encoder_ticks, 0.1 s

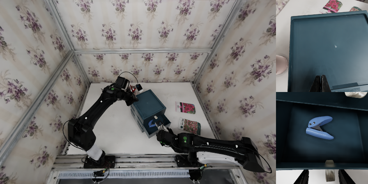R joints 71 59 36 -38 31 31, 153 -102 124, 62 25 -74, 49 -86 12, 43. L joints -25 94 89 -50 30 34, 337 55 249, 25 -65 -72, -93 -37 1, 0. Camera -133 49 889, 65 0 -76, -1 -100 0
2859,2720,2456,1620,2395,2406,43,1764,3115,3059,1476,2385,2429,0

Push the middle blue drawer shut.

2831,2705,2395,1802,2444,2325,45,1764,3115,3059,1476,2385,2429,0
